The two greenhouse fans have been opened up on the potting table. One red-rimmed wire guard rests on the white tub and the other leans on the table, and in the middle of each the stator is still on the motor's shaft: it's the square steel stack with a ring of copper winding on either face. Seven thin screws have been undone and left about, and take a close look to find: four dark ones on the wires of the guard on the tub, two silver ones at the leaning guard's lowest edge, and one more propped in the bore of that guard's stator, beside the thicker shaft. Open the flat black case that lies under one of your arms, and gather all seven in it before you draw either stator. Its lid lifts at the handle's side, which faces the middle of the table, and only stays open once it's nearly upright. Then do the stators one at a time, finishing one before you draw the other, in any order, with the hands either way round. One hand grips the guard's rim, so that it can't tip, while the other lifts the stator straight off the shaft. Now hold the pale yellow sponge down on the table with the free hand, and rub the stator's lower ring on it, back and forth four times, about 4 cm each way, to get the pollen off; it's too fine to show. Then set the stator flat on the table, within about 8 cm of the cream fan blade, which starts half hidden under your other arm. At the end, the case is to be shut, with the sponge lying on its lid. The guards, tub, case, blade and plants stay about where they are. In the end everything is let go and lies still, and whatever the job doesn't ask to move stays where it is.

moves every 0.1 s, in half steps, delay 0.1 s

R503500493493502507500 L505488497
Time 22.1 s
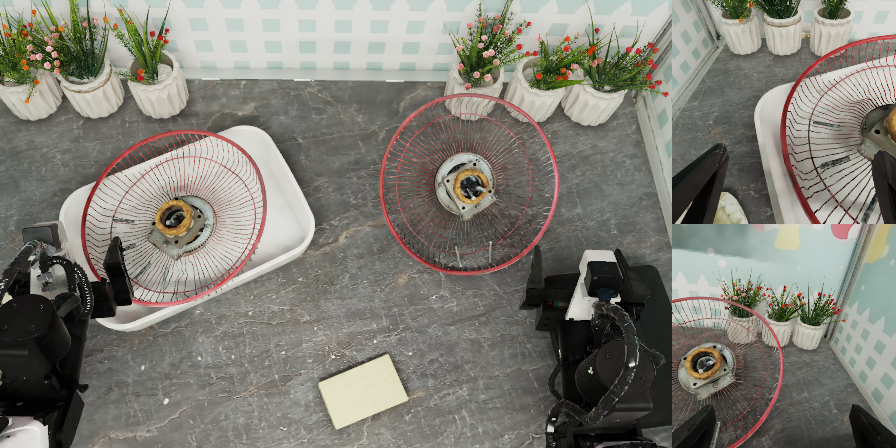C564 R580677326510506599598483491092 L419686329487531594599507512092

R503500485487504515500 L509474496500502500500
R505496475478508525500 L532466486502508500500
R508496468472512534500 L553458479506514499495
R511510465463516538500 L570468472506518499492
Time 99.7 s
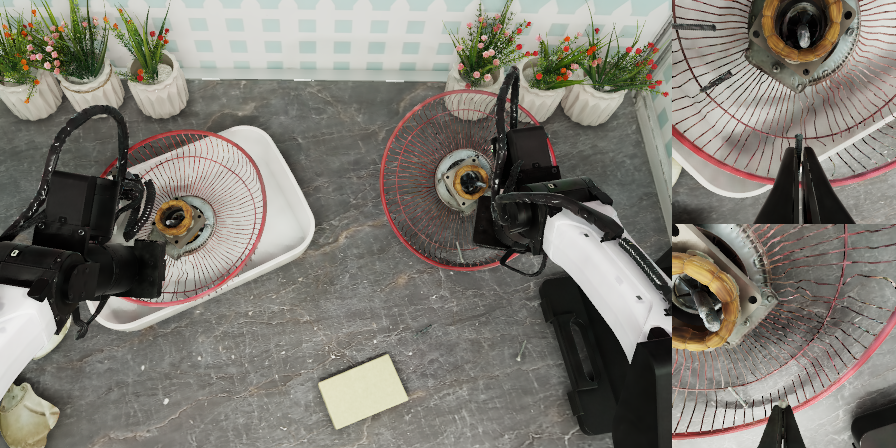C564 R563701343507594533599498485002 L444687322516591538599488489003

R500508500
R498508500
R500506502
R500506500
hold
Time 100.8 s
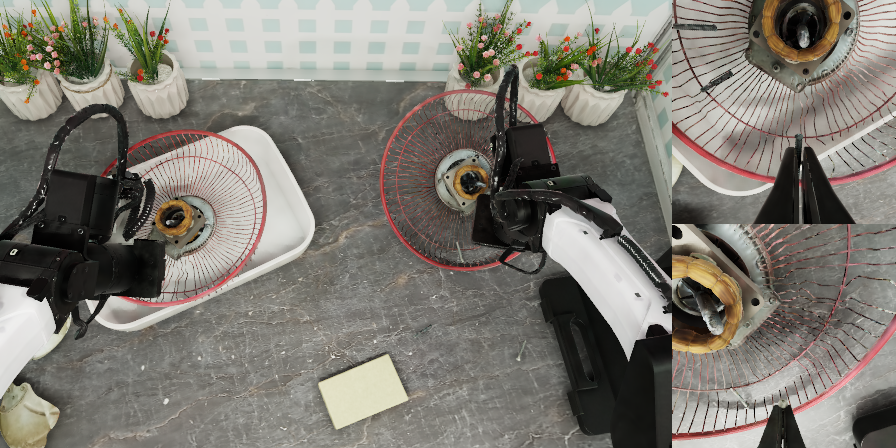C564 R563700343507594533599498485002 L444686322516591538599488489003

R531438453502500500499 L562466463501508504498
R545440440 L565478459499506504498
R553458430506502499499 L562488461499504506498
R557482426 L560494462499502506498
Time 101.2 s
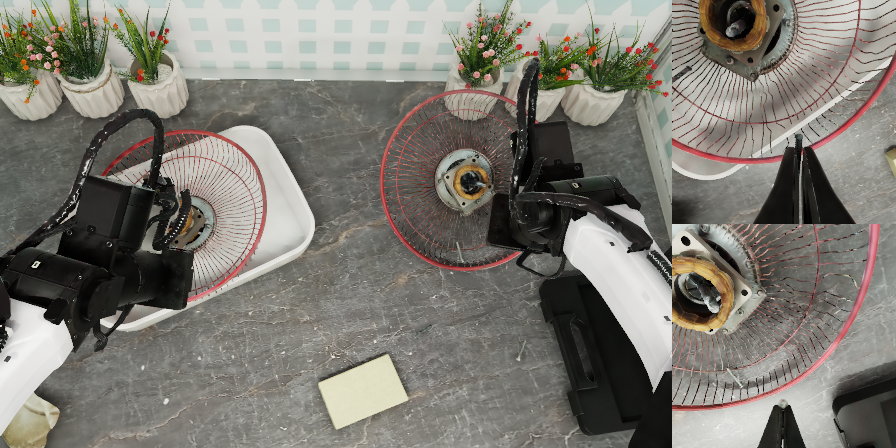C564 R567693338507594534599498484002 L455681317519590538597488481003

R553496428502500500499 L558496462501502506498
R550496435 L558498462501502506498
R549490439510498500499 L556500462499502506498
R548488442512498500499 L556504464500502508498
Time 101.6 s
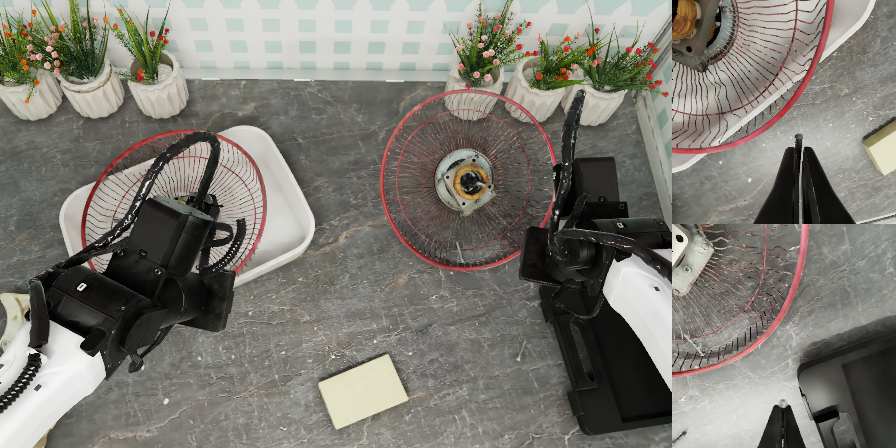C564 R576693326508594532598498482002 L467680311520590539596490475003

R548490442512498500499 L557506466500502508498
R548490444510498500499 L559506470502502508498
R548494444508496500499 L560508476502500508498
R548494442508496498499 L563510479502500508498
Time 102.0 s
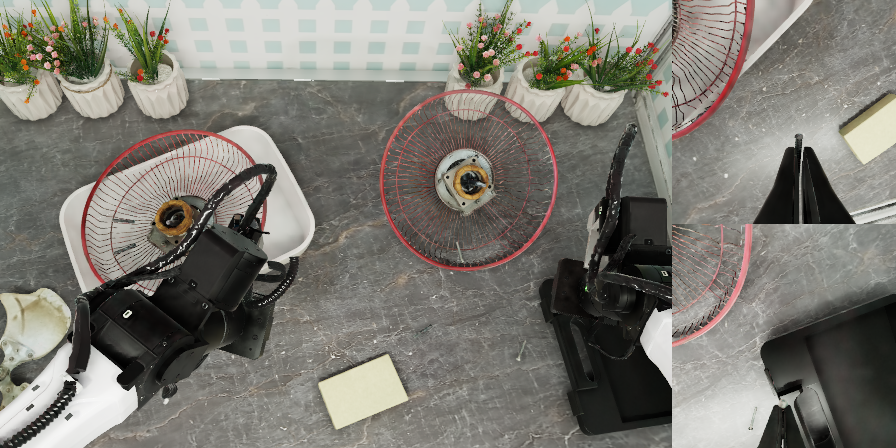C564 R585693316509593535598498480002 L479680305521590539595491469003

R545498440508494498499 L564514483502500508498
R543498440508494498499 L564514483504502507498
R544506442508494500499 L566514485504502507498
R542514445508494500499 L569514486505502505498
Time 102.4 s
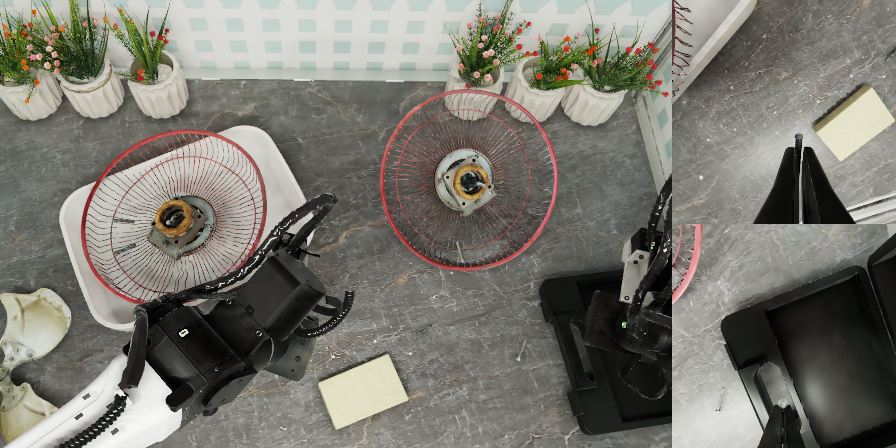C564 R593693307510592537598498479002 L490681300521590538593493464003

R537528452506494499499 L571514490505502505498
R533536459506492499499 L571514490507502505498
R527544472506490499499 L574514492507502505498
R525550481508492498499 L573514490507504505498
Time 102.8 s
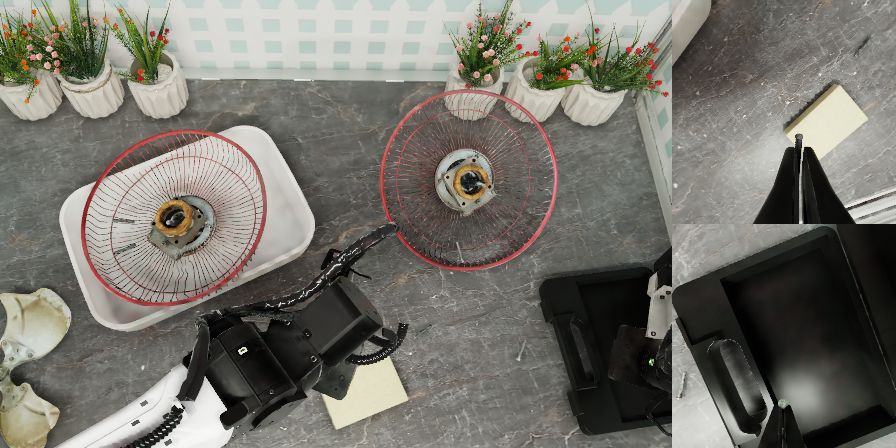C564 R601699298510592537597499478002 L503682296522590539591495459003

R519554492510492498499 L574516492507504505498
R516558499508492498499 L574518492507504505498
R515554503508492498499 L574520492507504505498
R513546506508494498499 L574520492507504505498
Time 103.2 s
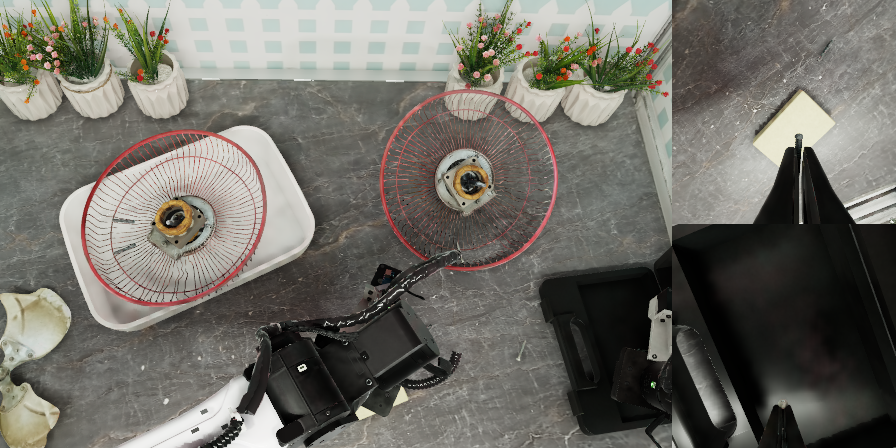C564 R604708294509592537598499479002 L515683293525589539589496454003

R509524506510496498499 L574522492507504505498
R504510507508496498499 L574522493509504504498
R501500506508496498517 L574526493509504504498
R498502502504498499517 L575528495509504504498
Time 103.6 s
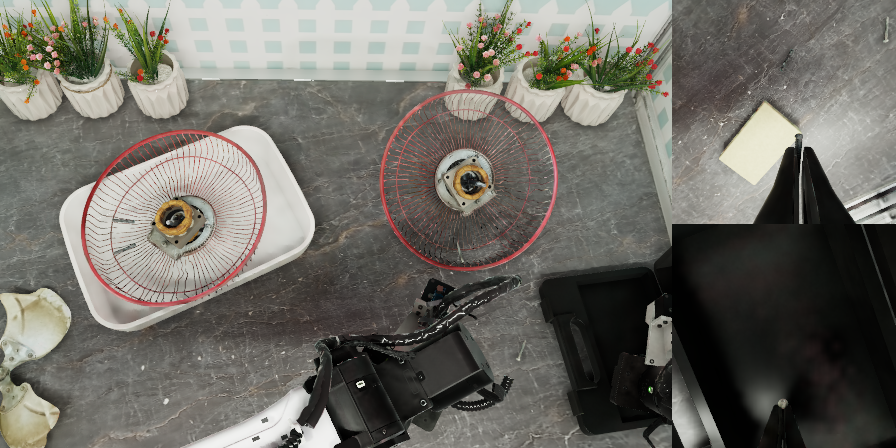C564 R606712295509591539598499480004 L528685290527587540586497449003

R496504499502498502513 L575530497507506505498
R495504497 L575532499507506505498
R495506495 L573534500507506505498
R495504495 L571538498507506507498
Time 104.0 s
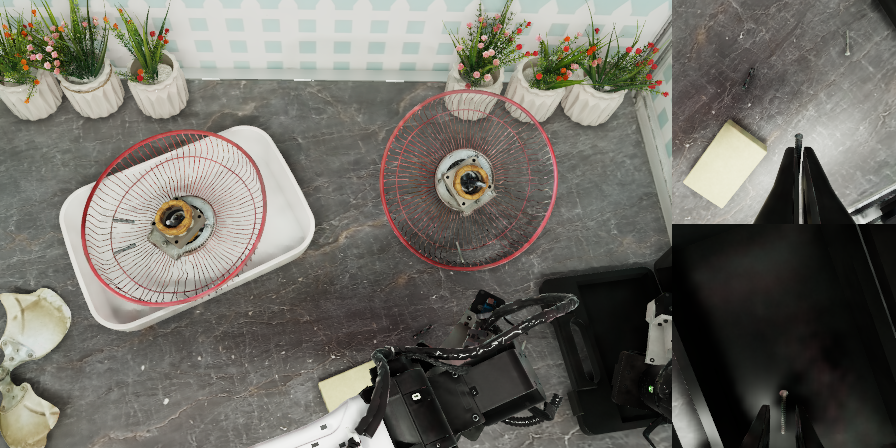C564 R606712296509591541598499481018 L541687289530586541584497445003

L569542497507508507498
L567546497508508509498
L560556496508508511498
L557564499508508511498
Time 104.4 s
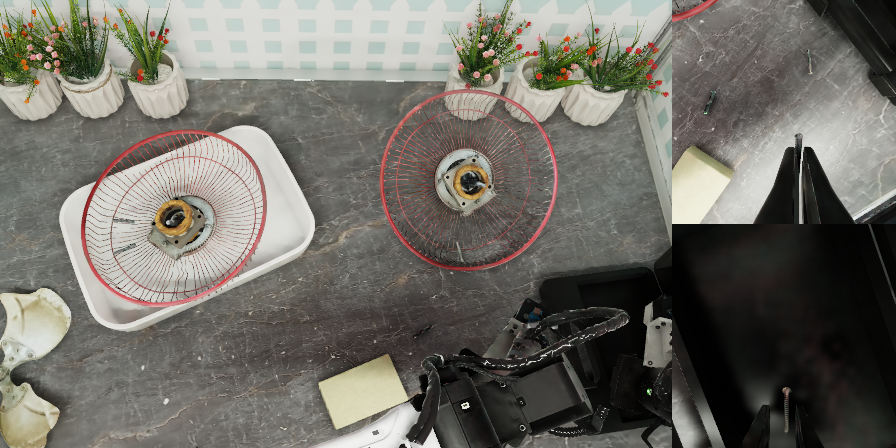C564 R605713295508591540598500481018 L554689288535584542581496442003

L540574498506508511498
L531578500506506511498
L519578502506504509498
L519572504507504505498
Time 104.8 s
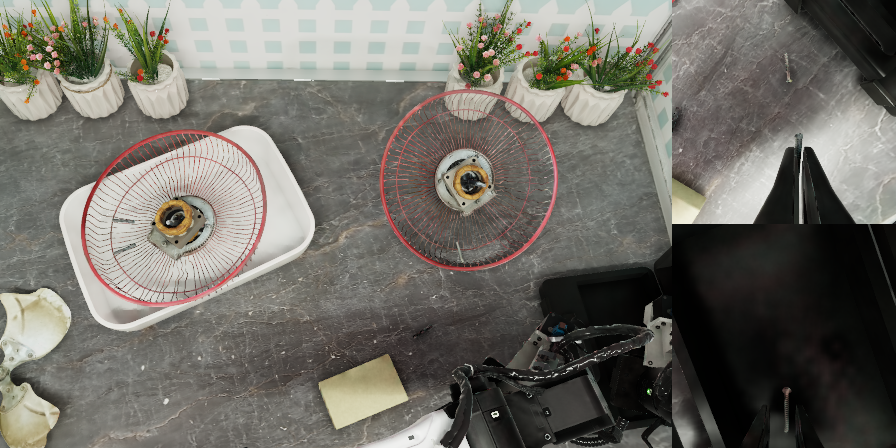C564 R605713295508591541598500481018 L561698287534584542579498439003

L515556503507502505498
L507560503505502505498
L500568502504500509498
L496572503504500509498
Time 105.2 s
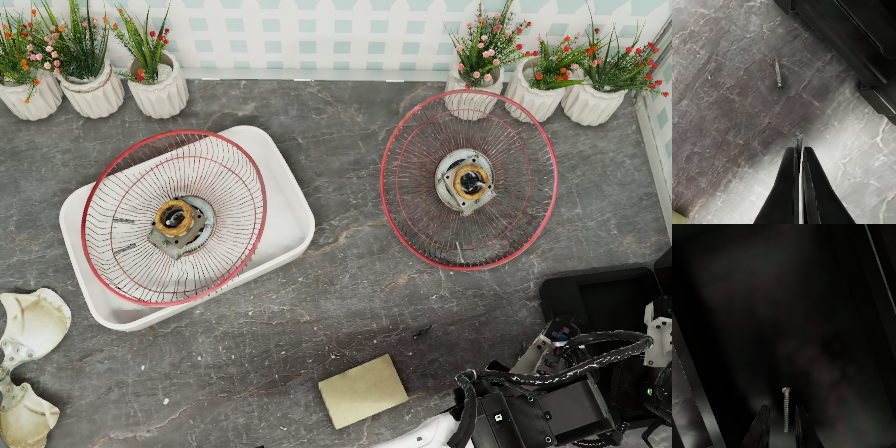C564 R606713295508591541598500481018 L564701288537583543578498438003

L496570501504500509498
L494568499504500509498
L494562501504500509498
L494560501504500509498
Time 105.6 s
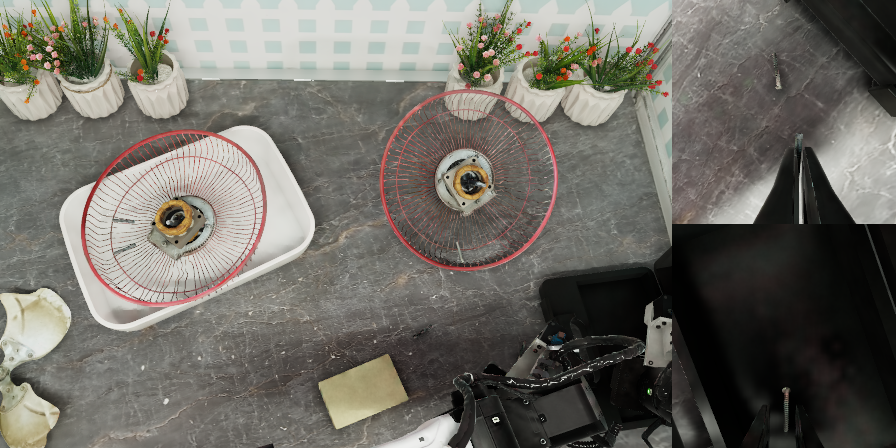C564 R606713295508591541598500481018 L564706288536583543578498438003

L494560501504500509498
L492562500502500512498
L492556500502500512498
L490552500502500512498
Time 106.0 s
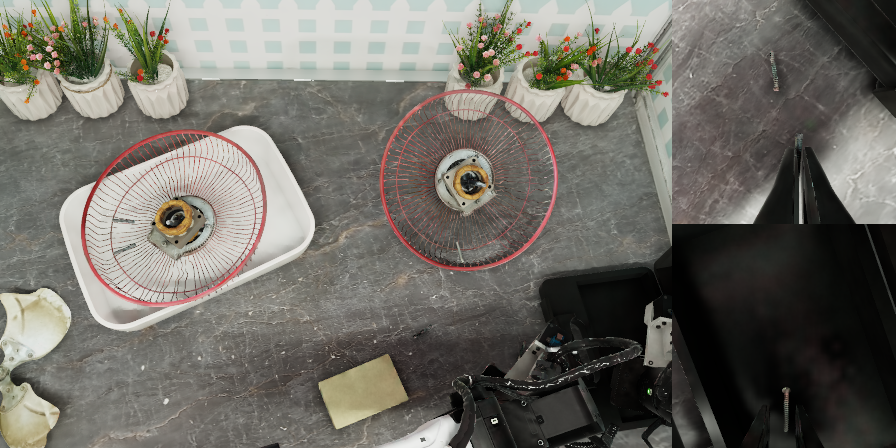C564 R606713295508591541598500481018 L565708288537583543578498438003

L490544500504500509498
L492540500504500509498
L489540498502500510498
L492538500502500510498
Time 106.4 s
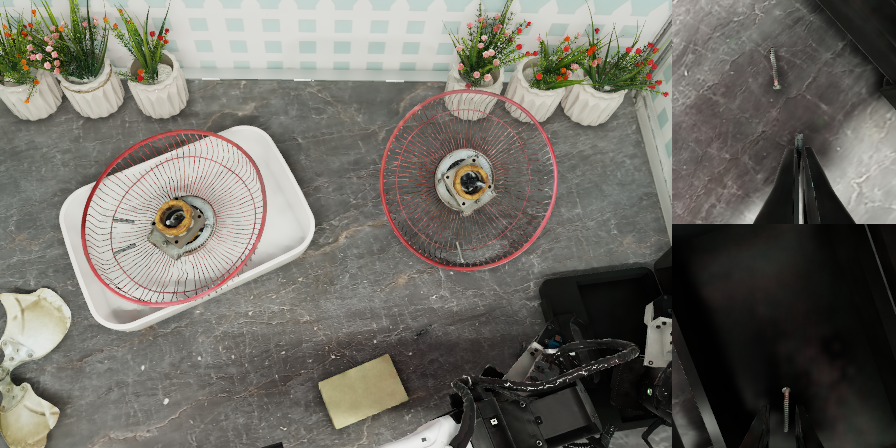C564 R606713295508591541598500481018 L565710288536583543578498438003

L492534500502500510498
L492528500502500508498
L496512499
hold
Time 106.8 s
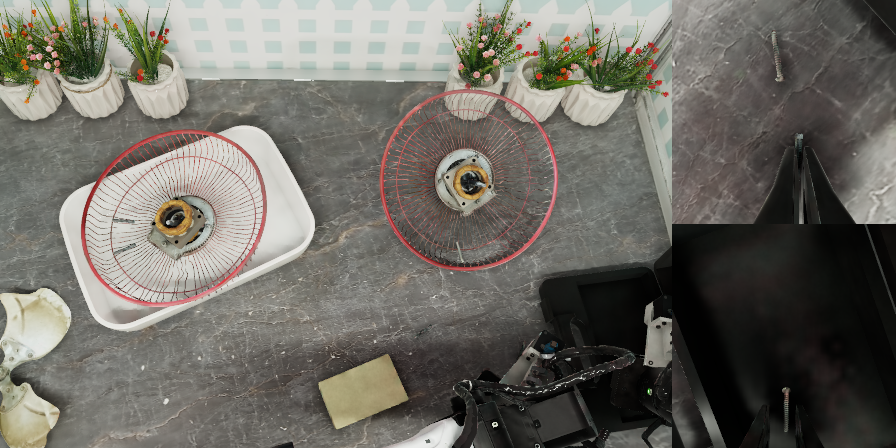C564 R606713295508591541598500481018 L564715288533584543578502438003

L498496500
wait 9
L500496500
L500496500
L502496500500500498516
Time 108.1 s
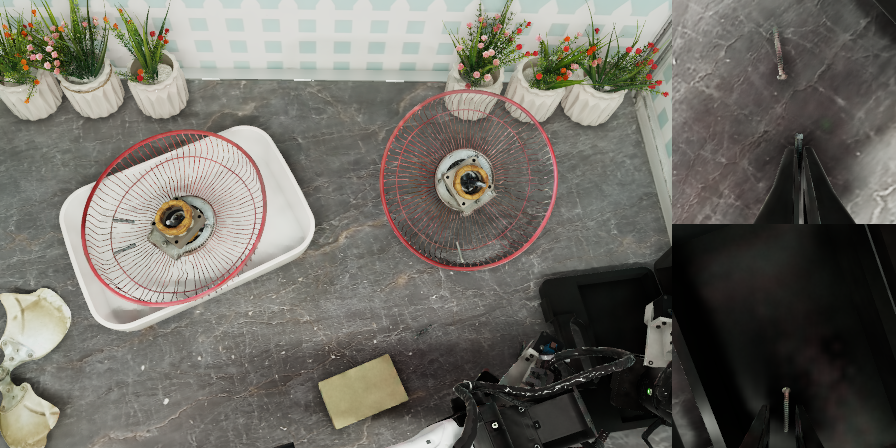C564 R606713295508591541598500481018 L563715288532584544578502438003

L502496500500500498516
L502494500500500498512
L504492501
L504492501
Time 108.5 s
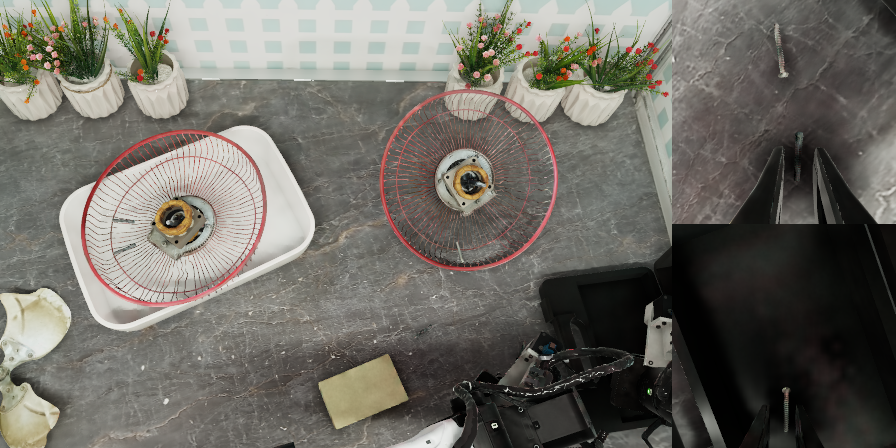C564 R606713295508591541598500481018 L563715288532584544578503438017

L502494502
L502476502
L502460500
R496484503 L500434500
R491468504 L500408502
R485444509 L493390504501502496500
R481424516 L483384505502502498500
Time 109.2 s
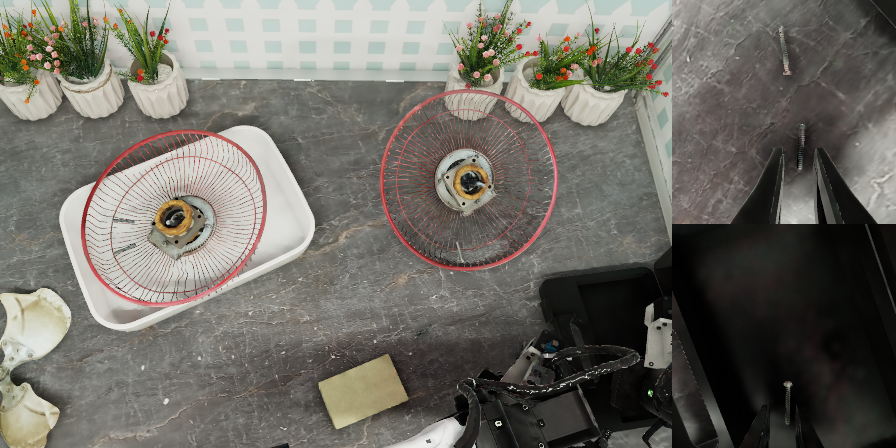C564 R605711295508591541598500481018 L562711287531585543578504438017

R471420520500500500500 L458400506498504502500
R465426517498500502500 L444420507497506507500
R453442521497496505500 L427444510496508511500
R448452527495494505500 L415464515495508515500
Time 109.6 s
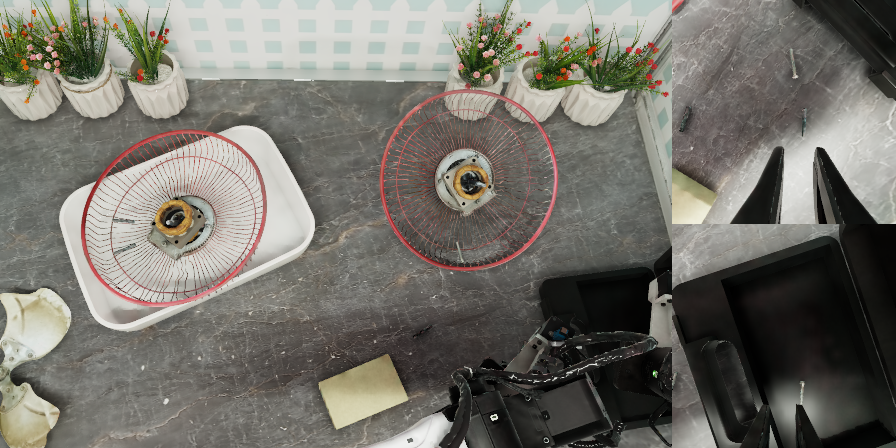C564 R601698299508589544599499484018 L558695287532585543577504436017

R442464536497492507500 L413478515495510517500
R441472544499490506500 L417480512495512515500
R442486548499490506500 L418480510494512513500
R441492554499490506500 L421476512494512511500
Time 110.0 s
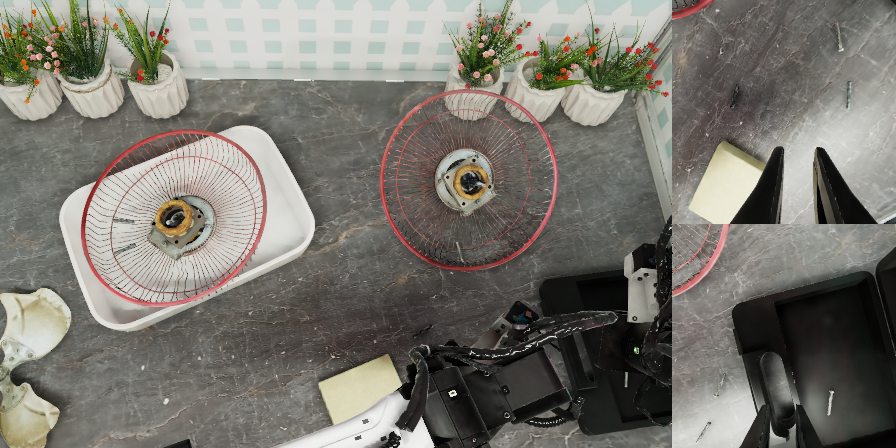C564 R591692305502589545600501492018 L544692290526588540574508434018

R440490559503488505500 L421474514494512509500
R441486565505488505500 L421478514494512509500
R442484567507488505500 L419482514494512509500
R441482573509486504500 L421484514494514509500
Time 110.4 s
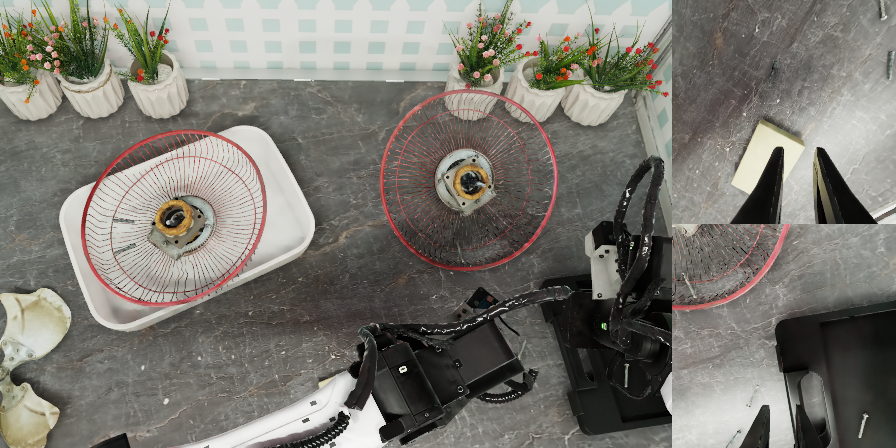C564 R581692312496590543600504501018 L531689293522590537571510431018

R439482573511486504500 L421484514494514509500
R437482574511486506500 L422484516493514507500
R435482574511484506500 L422486516493514507500
R433482574510484508500 L422488517491514506500
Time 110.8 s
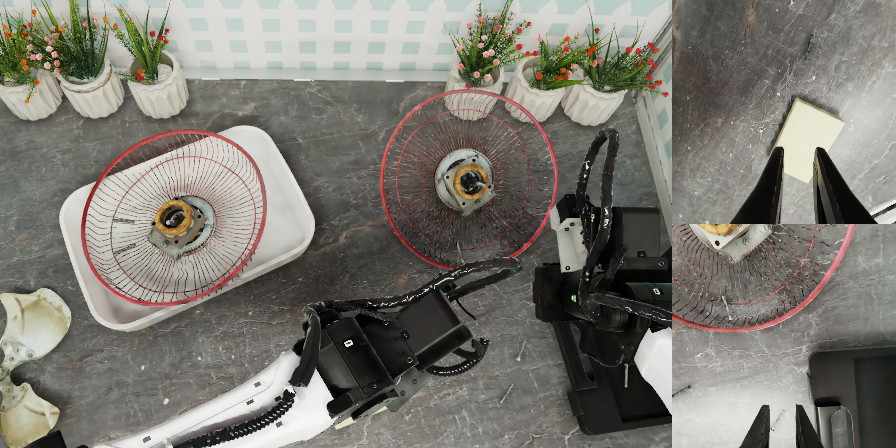C564 R572690320491589545599505510018 L518686296520592534568512428018

R431482575510482508500 L424490517491514506500
R429482573510482508500 L423490515491516506500
R427488574510482508500 L423492513493516504500
R426494572510482508500 L423492513493516504500
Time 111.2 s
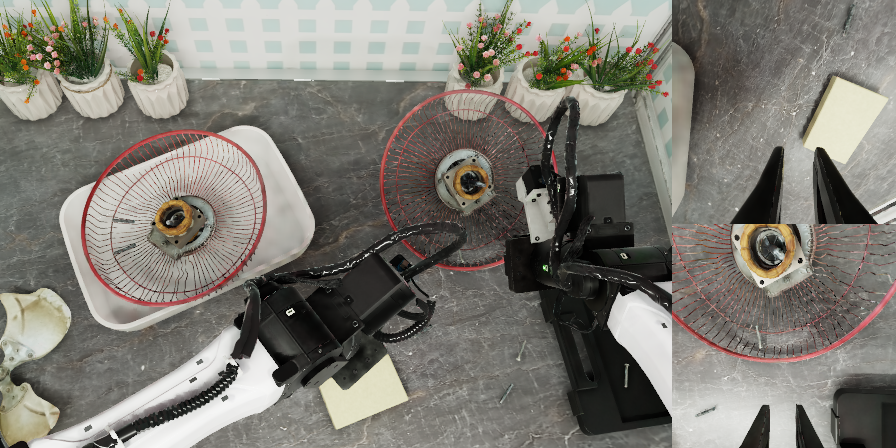C564 R562689330484588546598507519018 L505684300518594530565511425018

R432514567508484509500 L423492515492516502500
R439532561508484509500 L428490516492516502500
R456542545507488507500 L428494516492516502500
R470544534507492505500 L427494514492518500500
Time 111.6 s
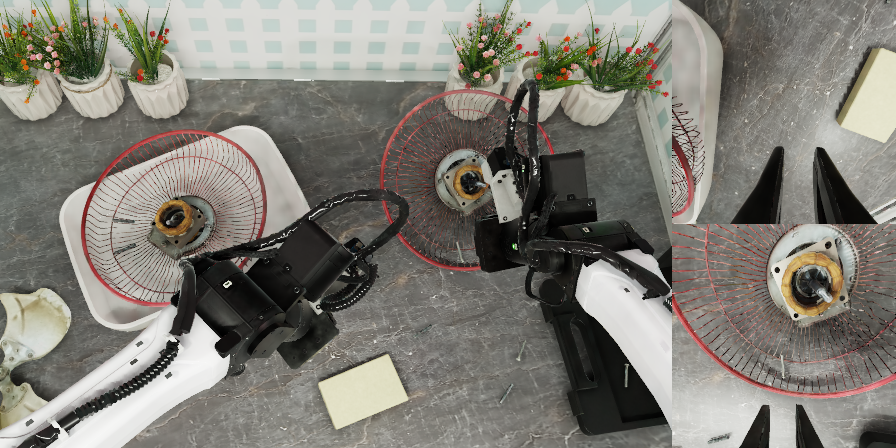C564 R553692337479587545596510527018 L492683305518595527562511422018

R479526527509496504500 L427496514492518500500
R483518518505496503500 L427494514493518497500
R484512513 L431494514493518497500
R486512511 L431496514493518495500
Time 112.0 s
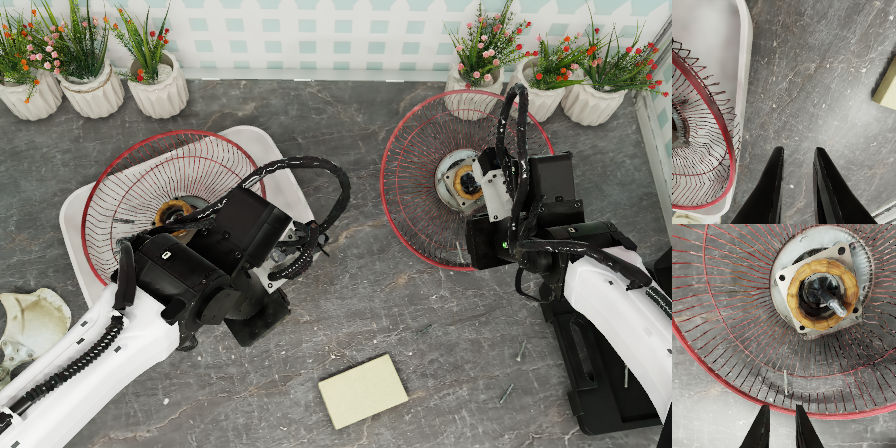C564 R552695340477585547595510528018 L479682310519595524559509419018

R485512509 L434496515493518495500
R485512509 L434496515493518495500
R489510506 L436496515495518495500
R493502505 L438494518496518493500
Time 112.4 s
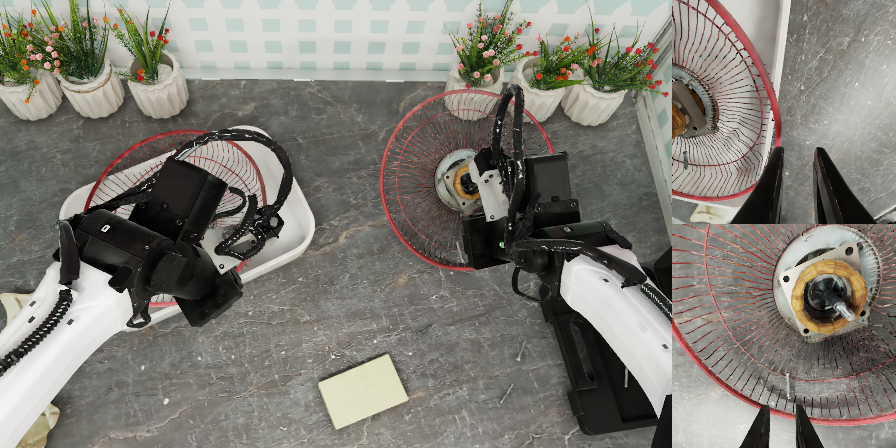C564 R551697341476585547595510529018 L467682314520596522555507417018

R497498505 L440492524498518490500
R499496504 L440492528498518490500
L443492532500518490500
L445500533498518490500
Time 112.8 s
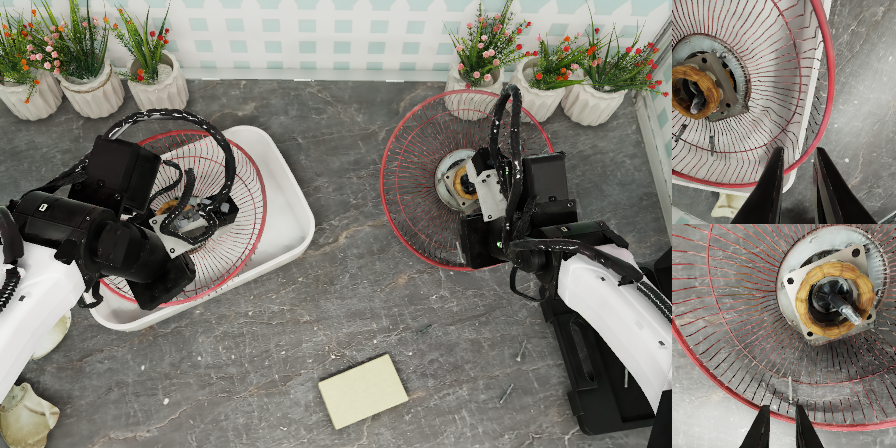C564 R550697341476585547595511530018 L454680319522595521553507415018

L445508533496516489500
L445510533496516489500
L445508533498516488500
L447506533498516488500
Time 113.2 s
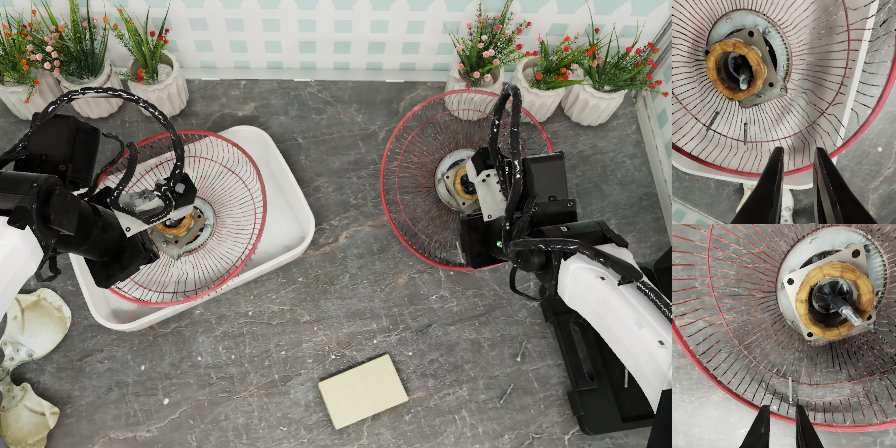C564 R550697341476585547595511530018 L442680325525594521550506413018

L448510535497516486500
L451514532497516486500
L469516520496514489500
L482524512496512489500
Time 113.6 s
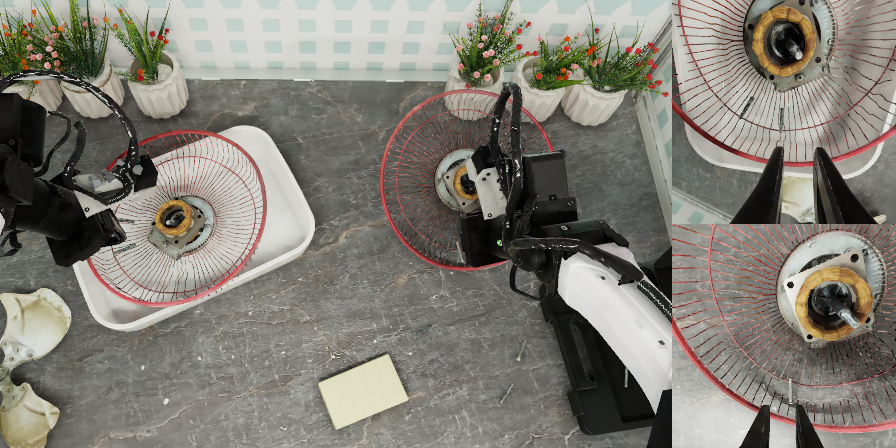C564 R550696342476585548595511530018 L431681331528594521547506412018

L492530510496512489500
L492534512498510488500
L493534514498508488500
L494526511498504490500
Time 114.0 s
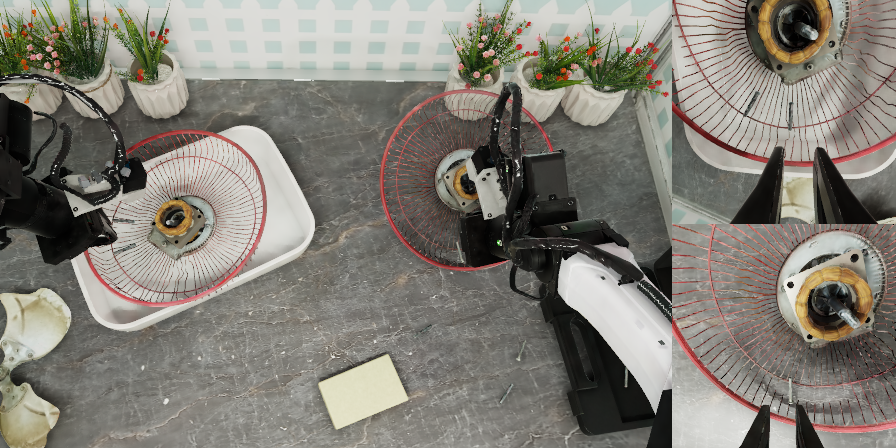C564 R550696342476585548595511530018 L428684333530593519543505410018

L502524508498504490500
L507526505496504491500
L509532504496502491500
L508538500494502491500
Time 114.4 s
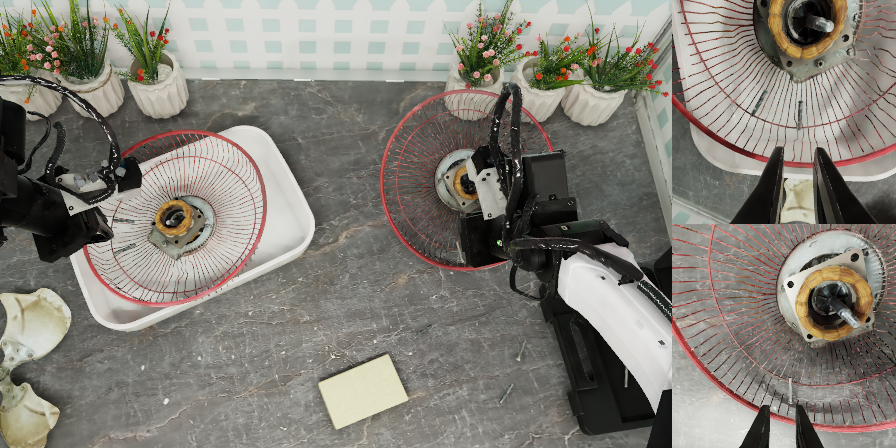C564 R550696341476585547595511530018 L426685334531593521542506409018

L508542498494502491500
L508536500494502491500
L508530500494502491500
L508524500494502491500
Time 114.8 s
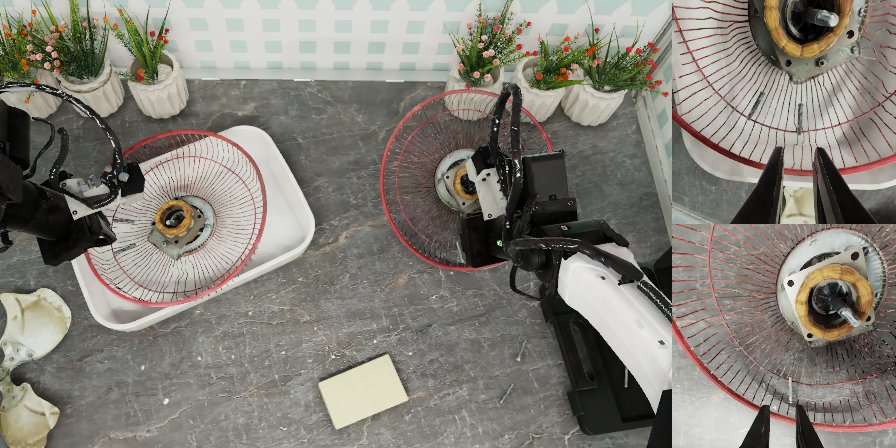C564 R550697341476585547595511530018 L426688334531593520542506409018

L508522498494502491500
L507520496494502491500
L507522496494500491500
L507518496494500491500
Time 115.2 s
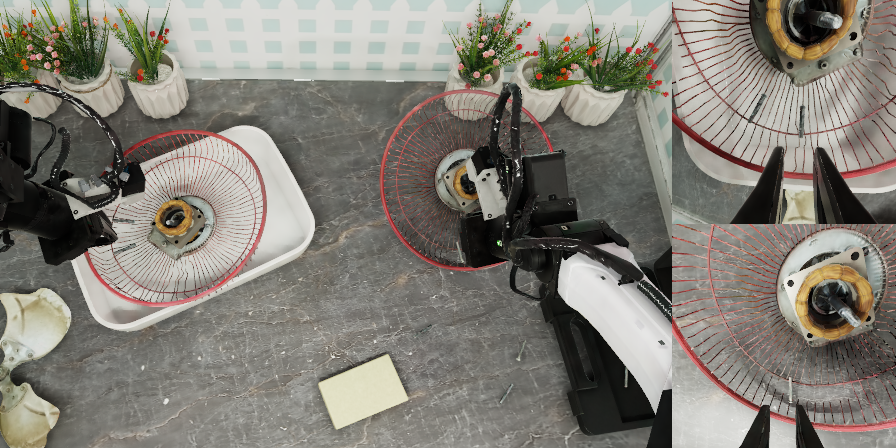C564 R550697341476585547595511530018 L427689334532593520541506409018

L504512497495500495500
hold
hold
L500494500
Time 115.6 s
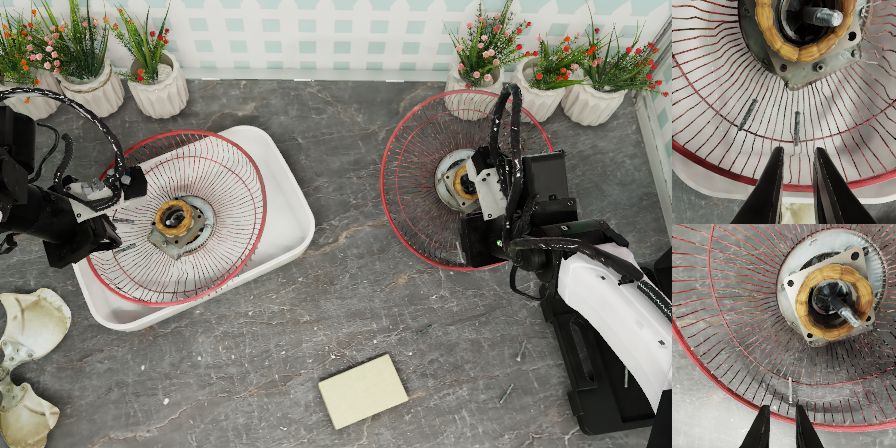C564 R550697341476585547595511530018 L427692334534592518542502409018

L500494500
L500494502
L498494502
L498494502
L498496502
hold
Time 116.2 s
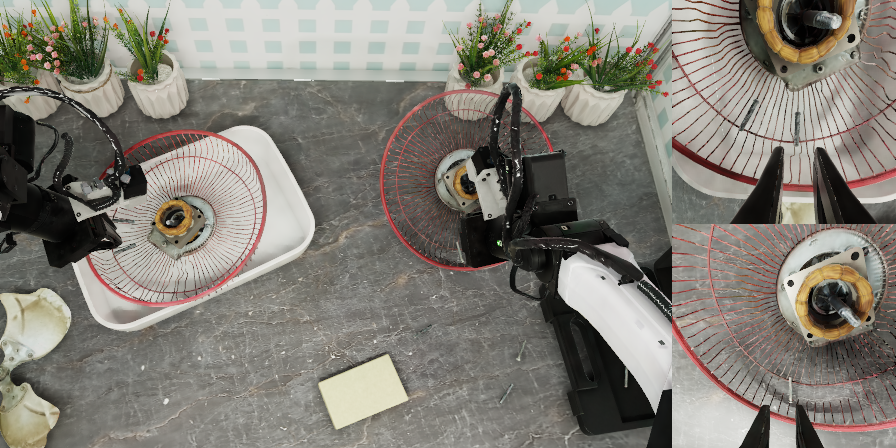C564 R550697341476585547595511530018 L427691334535592518541502409018

hold
hold
R500518502500496498500
R503534504497494496500
R503556505497490495500 L500514500500498500500
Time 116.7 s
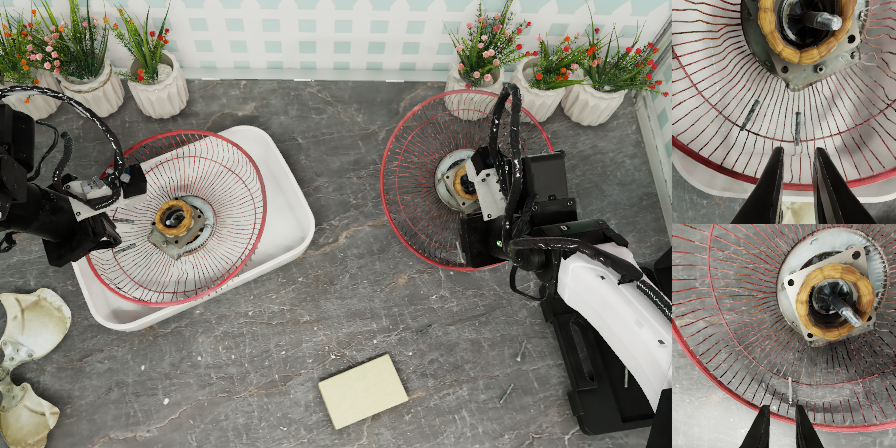C564 R550698341476585546595510530018 L427691334535592518541502409018

R504570507497490495500 L502530500500494498500
R503570505499492496500 L502548500498494498500
R504568501 L502560498498494498500
R504556499 L500552502
